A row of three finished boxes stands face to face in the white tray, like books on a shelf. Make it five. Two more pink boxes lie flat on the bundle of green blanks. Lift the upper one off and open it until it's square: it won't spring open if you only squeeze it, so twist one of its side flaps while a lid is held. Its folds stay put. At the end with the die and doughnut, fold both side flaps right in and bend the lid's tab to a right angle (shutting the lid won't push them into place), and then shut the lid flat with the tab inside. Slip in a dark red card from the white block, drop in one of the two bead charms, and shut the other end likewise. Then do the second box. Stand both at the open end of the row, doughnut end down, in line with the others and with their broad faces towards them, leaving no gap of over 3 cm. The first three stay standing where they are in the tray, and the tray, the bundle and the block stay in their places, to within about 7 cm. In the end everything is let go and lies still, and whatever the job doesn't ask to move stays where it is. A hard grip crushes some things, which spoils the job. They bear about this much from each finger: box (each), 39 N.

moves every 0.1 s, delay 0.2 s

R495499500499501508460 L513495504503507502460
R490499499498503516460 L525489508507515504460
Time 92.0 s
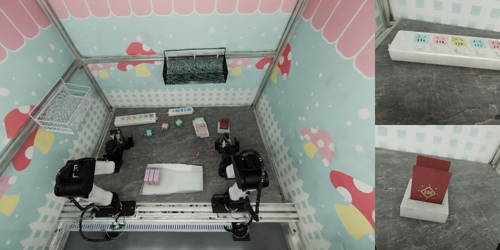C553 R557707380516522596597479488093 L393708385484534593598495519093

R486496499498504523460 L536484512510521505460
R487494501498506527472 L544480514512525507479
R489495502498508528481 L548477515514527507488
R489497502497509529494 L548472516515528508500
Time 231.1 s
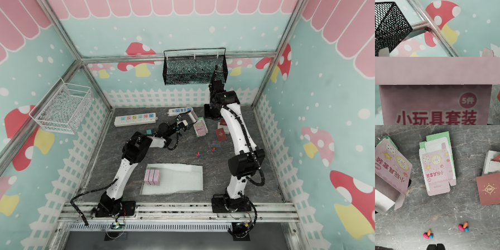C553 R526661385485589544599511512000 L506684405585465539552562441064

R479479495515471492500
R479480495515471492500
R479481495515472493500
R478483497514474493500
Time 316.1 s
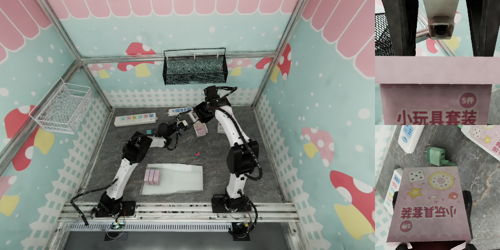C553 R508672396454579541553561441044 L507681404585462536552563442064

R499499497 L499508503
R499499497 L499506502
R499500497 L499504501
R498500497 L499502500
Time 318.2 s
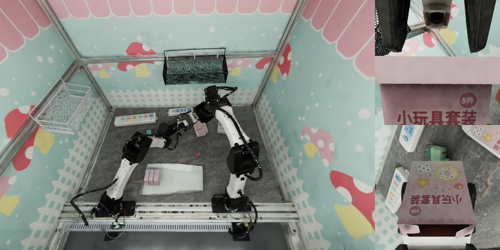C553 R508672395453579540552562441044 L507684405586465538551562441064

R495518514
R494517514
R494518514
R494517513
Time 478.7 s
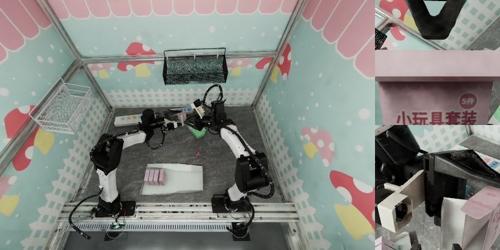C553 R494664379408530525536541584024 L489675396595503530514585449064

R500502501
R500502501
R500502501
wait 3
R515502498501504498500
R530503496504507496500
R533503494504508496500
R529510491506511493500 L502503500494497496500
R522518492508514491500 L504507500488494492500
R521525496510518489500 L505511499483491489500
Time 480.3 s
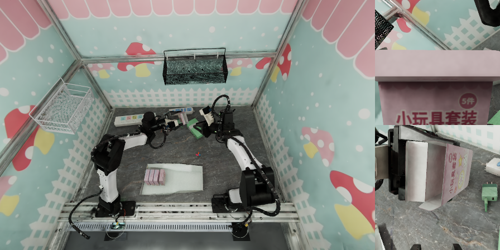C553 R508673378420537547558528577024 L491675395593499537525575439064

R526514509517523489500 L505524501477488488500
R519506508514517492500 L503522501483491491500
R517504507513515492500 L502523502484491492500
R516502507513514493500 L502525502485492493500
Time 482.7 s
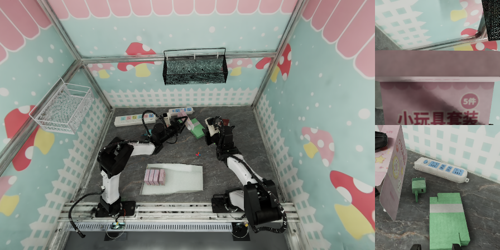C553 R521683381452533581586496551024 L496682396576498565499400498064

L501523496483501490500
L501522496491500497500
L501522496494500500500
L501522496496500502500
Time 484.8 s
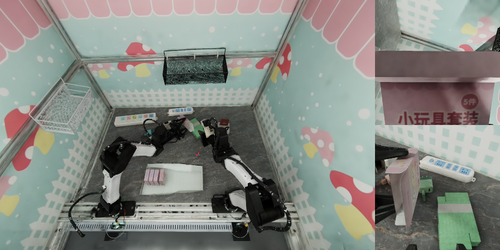C553 R513684378452535581585495552030 L496688395575501566480405525064

R488492504505514500500
R492492505504512500500
R498493513504511501500
R499493517504509501500
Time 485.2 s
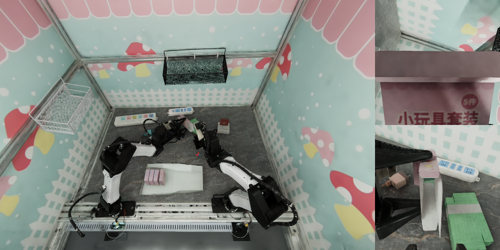C553 R506685375460535585589492545030 L496688395575501566480405525064

R497492518504507501500
R495487516505504502500
R494483517506503503500
R494482517506502503500
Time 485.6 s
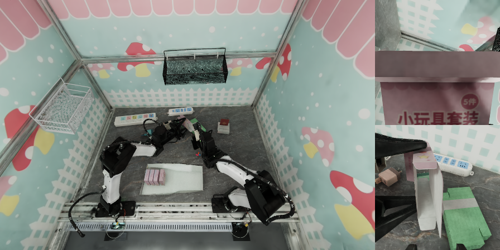C553 R506688377466537587591491539030 L496688395575501566480405525064

R494485518505502503500
R494486517505502503500
R496485515505502503500
R497484512505501503500
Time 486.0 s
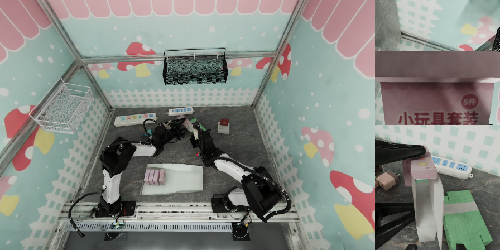C553 R505688380467536587592491539030 L496688395575501566480405525064

R498483511505501503500
R497483510505501503500
R497484510504501503500
R497484510504501502500
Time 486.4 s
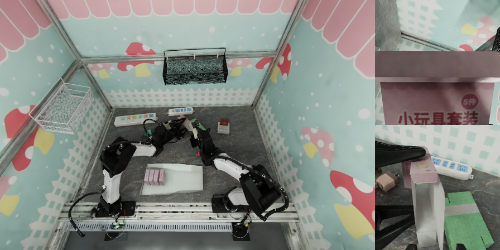C553 R505688380467536587592491539030 L496688395575501566480405525064

R498486508504501502500
R500493505
R501499502
R502501501
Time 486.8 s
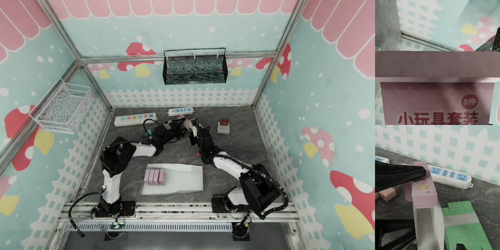C553 R504684383466531589592492538030 L496688395575501566480405525064

R502501501
hold
hold
hold
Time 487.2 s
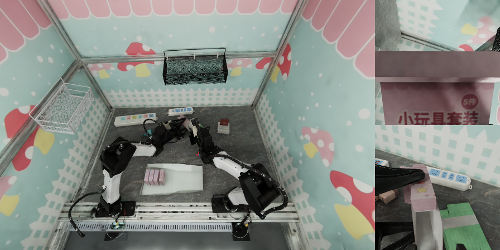C553 R504684383467531589592492538030 L496688395575501566480405525064

hold
hold
R500501500500500500475
R500501500500500500475
R500501499500500500488
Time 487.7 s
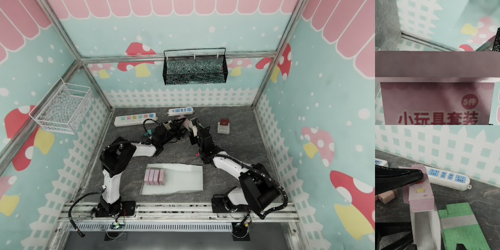C553 R504684383467531589592492537024 L496688395575501566480405525064

hold
hold
hold
R500500499
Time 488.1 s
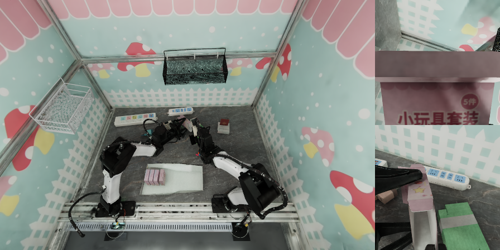C553 R504684383467531589592492537002 L496688395575502566480405525064

R501500500500501499500
R502501500
R503500500
R503500500500502499500
R504500501500503499500
R505500501500504499500
R505500501500504499500
R505500501500504499500
R504501501500503499500
R505501502501509497500
R506501503502514496500
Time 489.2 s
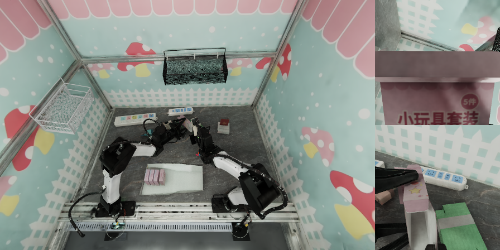C553 R505684383469531590593491535002 L496688395576501565480405525064

R506501505503519495500
R507501506503521495500
R509501506503522494500
R510501506504523494500
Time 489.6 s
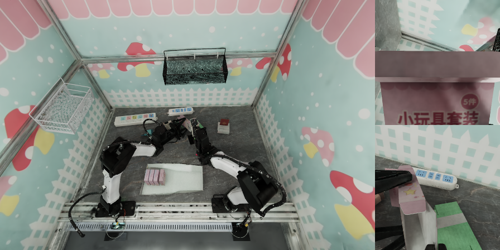C553 R505684384480529593596487525002 L496688395575502566480405525064

R510501507504524494500 L502499499
R510501507504524494500 L502499498
R508501506504523495500 L502499498
R507501505504523495500 L502498498
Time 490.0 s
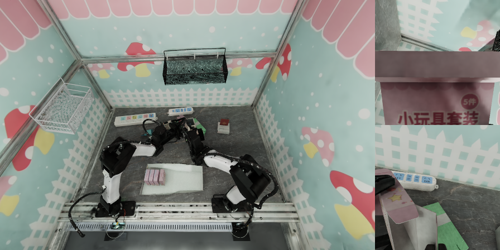C553 R505684386501526597598480505002 L495688396574502567480405525064

R507500503503517496500 L502498498
R507499501501511498500 L502499498
R506499499500506499500 L503499498
R505500499500504499500 L503499498
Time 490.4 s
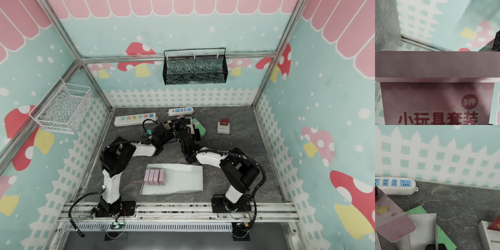C553 R506685388520521596596476486002 L495688396574502567480405525064

R505501499499503499500 L503500498
R505501500499503498500 L502500498
R505501500499503498500 L502500499
R505501500499503499500 L502500499
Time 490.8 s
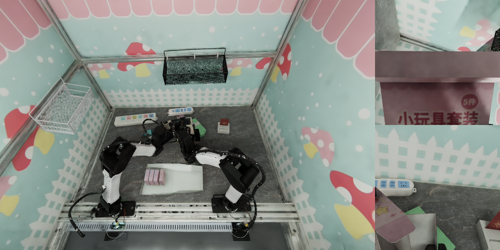C553 R506684388520521596596477485002 L495688396574501567480405524064

R504501500 L502500499
R504501500
R504501501
R504501501
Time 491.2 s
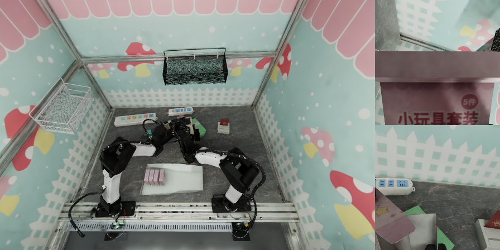C553 R506684388522522595596476484002 L495688395575501567480405525064

R503501501
R503501501500501499522
R503501501500501499522
R499501500500499500513
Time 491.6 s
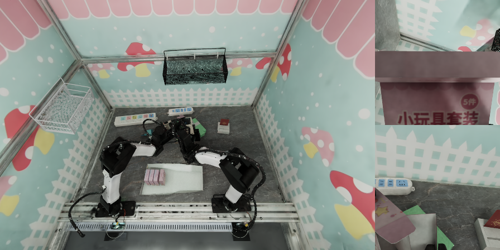C553 R506684388523522595595476482006 L495688395575501566480405525064

R492502499499496500500
R492502499499495500500 L498500502
R492502499499495500500 L498500502
R493502499499496500500 L499500502
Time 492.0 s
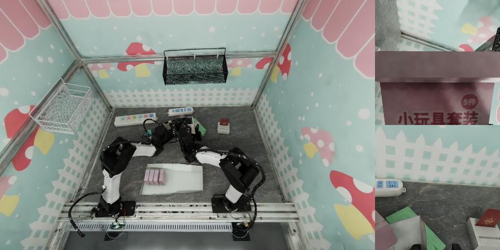C553 R509684388527521594594475478023 L496688395576501566480405525064

R495502499500496501500 L498500502
R497501499500496501500 L499500502
R498501499500497501500 L499500502
R498500493
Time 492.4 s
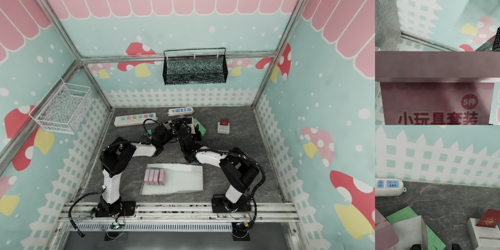C553 R509684388526521594594475479023 L496688395575501566480405525064

R497499488
R496498482
R496496478
R500495480499494503500
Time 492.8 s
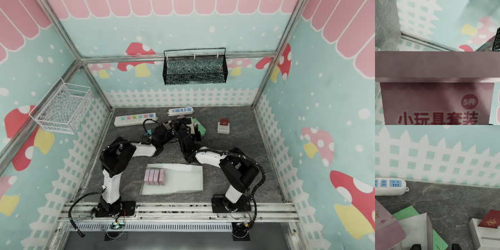C553 R507684387524521595595474481023 L496688395575502566480405525064

R504496483498489504500
R504498485496484505500
R500499488495480506500
R498500490495478505500
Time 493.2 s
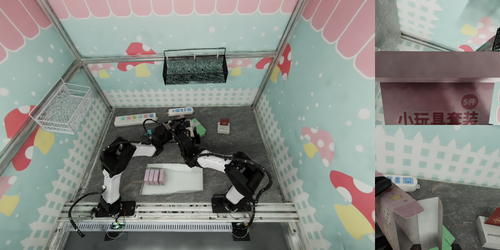C553 R505683382515522596597477490023 L496688395575502566480405525064

R496503489495476505500
R495504491494487524500
R494504493493499545500
R494504495491510562500
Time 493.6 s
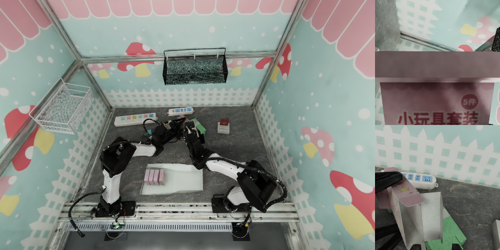C553 R505682379496526596599485508023 L496688395575501566480405524064

R498503496490516571500
R501502497489519575540
R502502497489520577540
R503501497489521578540
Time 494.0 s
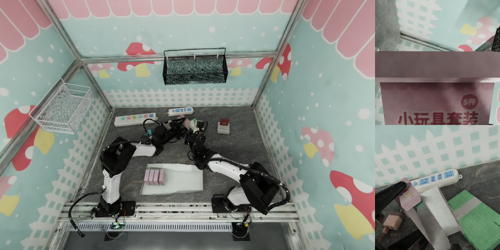C553 R503682379488528595589546498041 L496688395575501566480405524064

R504501497489522579530
R504501497492516558521
R504501497495510536507
R503502500497505519500
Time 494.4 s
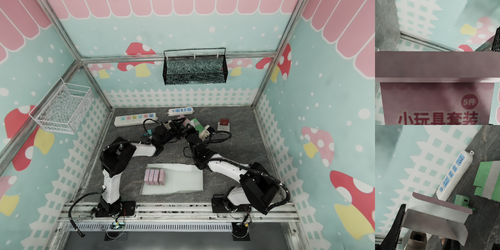C553 R503682379487529595543588479089 L496688395575501566480405524064

R501503502499503510500
R500504505499502505500
R499504506
R500500505
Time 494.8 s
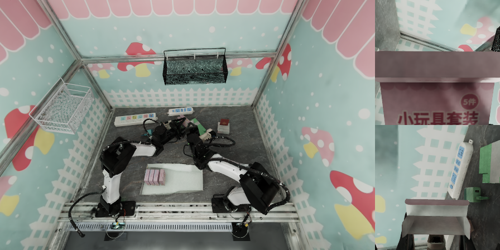C553 R503682379487529595521594474092 L496688395575501566480405524064

R500495504502501503500
R501492503503501503500
R501492503503500503500
R501493503
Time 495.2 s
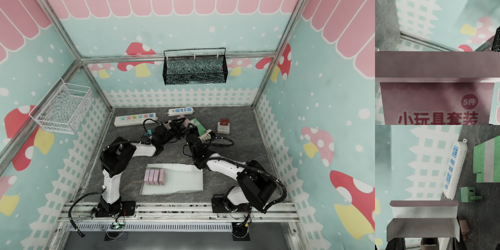C553 R502685379487531594521594472092 L496688395575501566480405524064

R501494502
R501495501
R501497501
R501497500
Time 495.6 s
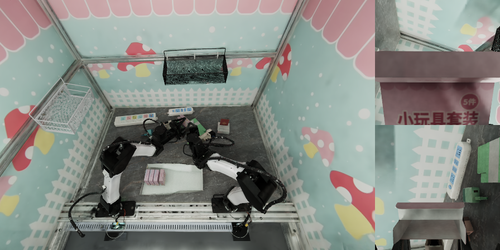C553 R502683380487529595519595474092 L496688395575501566480405524064

hold
hold
hold
R498500503499500499500
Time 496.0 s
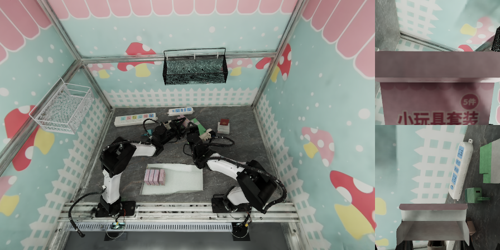C553 R503683380487528595519595474092 L496688395575501566480405524064

R496501506
R495502509
R496503508
R496504508
R495502508499500498500
R493501510
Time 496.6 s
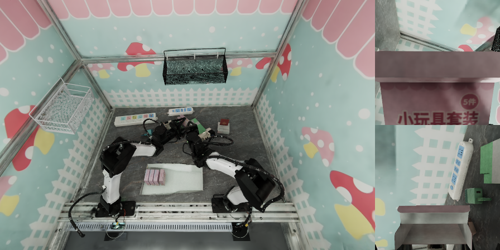C553 R502684382487529595519595474092 L496688395575501566480405524064

R493501510
R496502508
R498502505
R498501504
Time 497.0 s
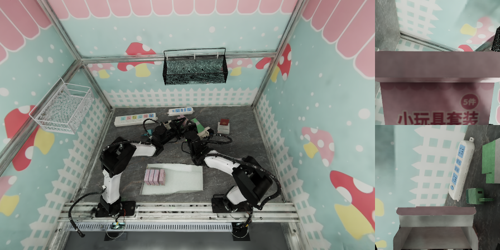C553 R500684384487530595520594473092 L496688395575501566480405524064

R498500503
R498500503
R498501503
R498501503
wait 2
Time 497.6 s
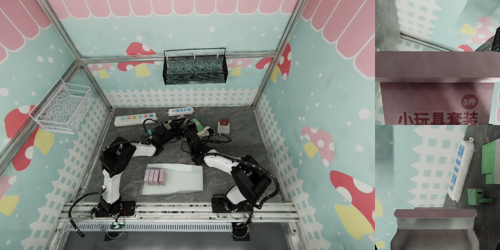C553 R500684385487530595520594473092 L496688395575501566480405524064

hold
hold
R500500500500500500494
R500500500500500500494
R500500500500500500489
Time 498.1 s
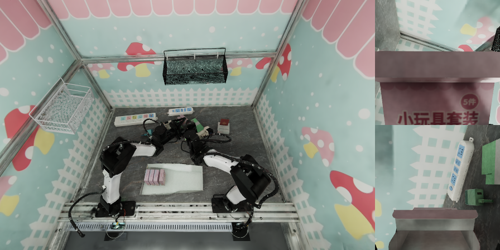C553 R500684385487530595521594473090 L496688395575501566480405524064

R500500500499500500489
R500500500499501500489
R500500500499500500489
R501503499499500500489
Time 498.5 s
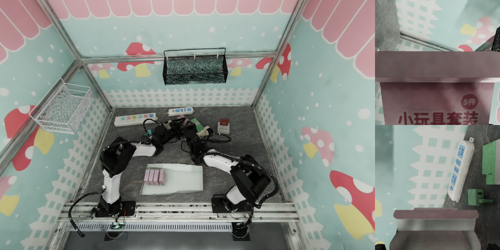C553 R500684385487530595520594473077 L496688395575501566480405524064

R501503498499500500489
R501502499500500500489
R501501499500500500489
R501502499500500500489
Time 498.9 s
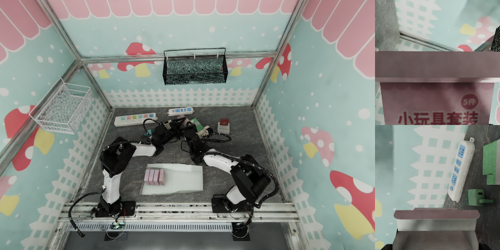C553 R500684385487530595521594473060 L496688395575502566480405525064

R501502498499500500489
R501503498499500500492
R501504498 L500498499
R501504498 L500497499
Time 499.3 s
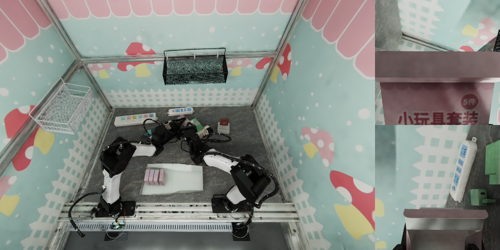C553 R500683386487529595520594474046 L496689395575503566481405525064

R501504498 L499498500
R501504498 L499497500
R501504498 L499498499
R501504498 L500498499
R501504498 L500498499
R501504498 L500498500
R501504498 L500498499
R501504499
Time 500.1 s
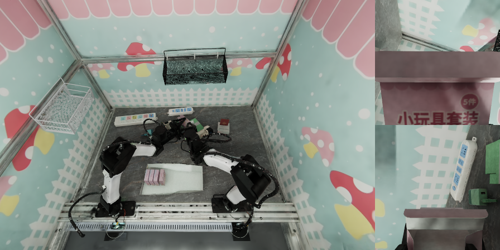C553 R500683385487529595519595474045 L496688395575502566481405525064

R501504499
R500502500
hold
R499497501 L500502500
